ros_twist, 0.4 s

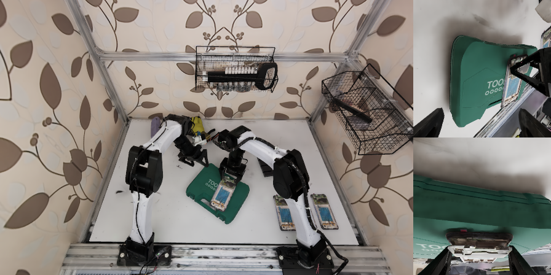R 291 -30 79, -35 15 -93, -42 -91 1, 63. L 345 106 125, -25 -49 -83, -37 -75 55, 85. Camera -135 62 899, 63 1 -77, 1 -100 -1

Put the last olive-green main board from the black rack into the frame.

right_twist: {linear: {x: 0.000, y: 0.000, z: -0.005}, angular: {x: 0.00, y: 0.01, z: 0.00}}
right_gripper: {position: 0.078}
left_twist: {linear: {x: 0.000, y: 0.000, z: 0.000}, angular: {x: 0.00, y: 0.00, z: 0.00}}
left_gripper: {position: 0.042}
